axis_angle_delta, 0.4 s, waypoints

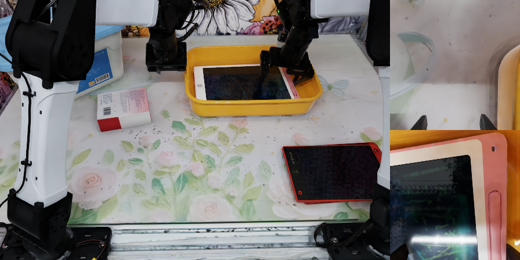R 451 -202 31, 18 10 -98, -8 -99 -12, 92. L 461 110 64, 42 1 -91, 1 -100 -1, 51. Camera -196 42 547, 67 0 -75, -1 -100 -1

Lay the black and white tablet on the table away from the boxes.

right position: 0.1 2.2 3.7; rotation: 0.99 -0.13 0.04 13.8; gripper: 9.3
left gripper: 5.0
